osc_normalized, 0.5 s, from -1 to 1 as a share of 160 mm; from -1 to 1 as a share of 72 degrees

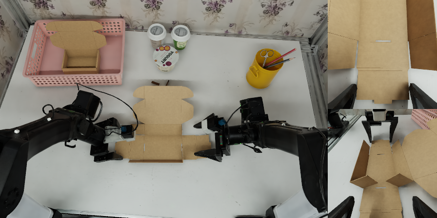R 255 -111 59, 2 91 -41, 100 -4 -3, 81. L 252 137 17, -2 -55 -83, -100 0 2, 76. Camera -24 -2 842, 44 0 -90, -1 -100 0

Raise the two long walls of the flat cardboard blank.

[-0.006, -0.003, -0.011, 0.001, 0.003, 0.001, -1.00, 0.000, 0.000, 0.000, 0.000, 0.000, 0.000, -0.64]
